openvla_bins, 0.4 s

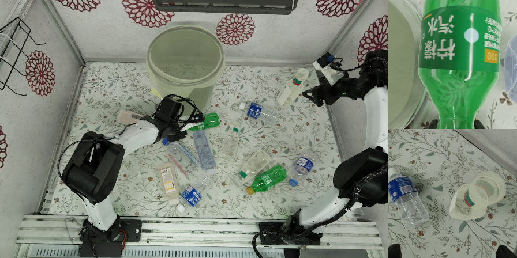R 416 -145 780, -35 -20 91, 79 -59 18, 82. L -46 -5 922, 35 1 94, 28 95 -11, 29. Camera 860, 2 -44 -90

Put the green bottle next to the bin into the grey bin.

105 162 123 123 133 81 223 127 122 112 126 128 127 44
